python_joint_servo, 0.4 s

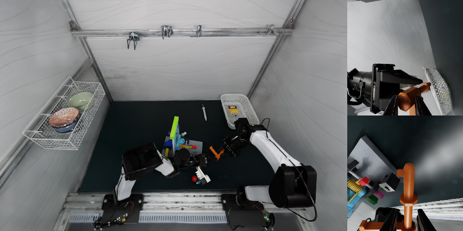R joints 2 77 56 -68 -29 49, 212 -217 130, 1 48 -88, -72 -60 -34, 23. L joints -64 115 44 68 21 113, 172 -168 137, 11 -99 -4, 37 8 -92, 23. Camera -134 37 862, 65 1 -76, 0 -100 -1
right.servo_j([0.043, 1.340, 0.978, -1.192, -0.499, 0.854])
right.gripper.move(0.023)
left.servo_j([-1.114, 2.007, 0.769, 1.195, 0.364, 1.978])
left.gripper.move(0.023)

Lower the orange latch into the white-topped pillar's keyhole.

right.servo_j([0.050, 1.341, 0.961, -1.171, -0.498, 0.859])
right.gripper.move(0.021)
left.gripper.move(0.000)
